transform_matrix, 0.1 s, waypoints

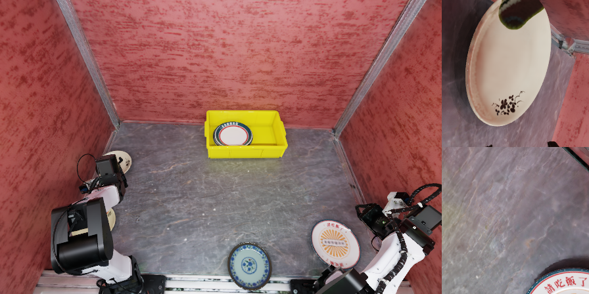R 212 -433 176, 72 -1 -69, -47 -73 -48, 27. L 378 454 94, 68 39 -62, 53 31 79, 31. Camera -114 56 883, 63 -2 -78, 2 -100 4
right matrix: 0.505 -0.475 0.721 0.212 -0.678 -0.735 -0.009 -0.433 0.534 -0.484 -0.693 0.176; gripper: 0.027
left matrix: -0.497 0.535 0.684 0.378 0.868 0.310 0.388 0.454 -0.004 0.786 -0.618 0.094; gripper: 0.031

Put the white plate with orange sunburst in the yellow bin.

right matrix: 0.408 -0.558 0.723 0.083 -0.820 -0.572 0.021 -0.465 0.402 -0.601 -0.691 0.136; gripper: 0.028
left matrix: -0.492 0.534 0.688 0.378 0.871 0.312 0.381 0.454 -0.011 0.786 -0.618 0.094; gripper: 0.030
